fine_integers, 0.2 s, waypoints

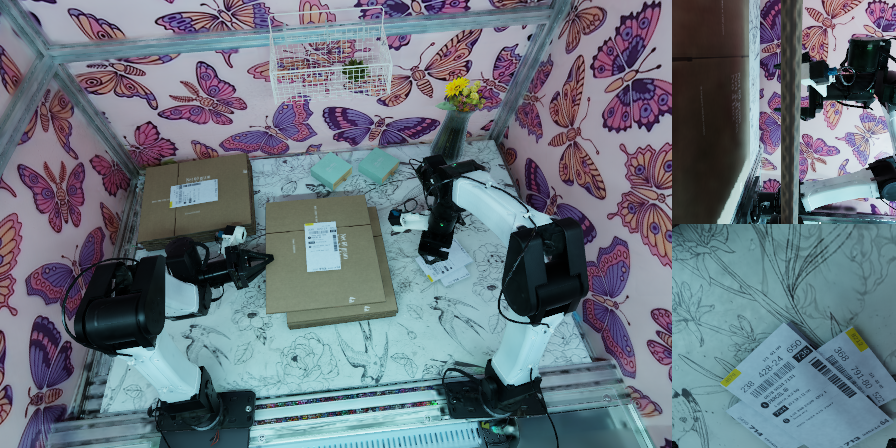R 335 -219 94, -5 0 -100, 94 -34 -5, 94. L 299 172 123, 25 -97 -5, 4 -4 100, 6. Camera -82 12 876, 53 0 -85, -4 -100 -3
33509,-21930,9435,-25487,-17876,646,9384,29946,17198,12336,16049,2263,1759,629

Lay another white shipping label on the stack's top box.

33643,-23747,8823,-22987,-21253,281,9444,29979,17199,13056,16045,2154,1786,0
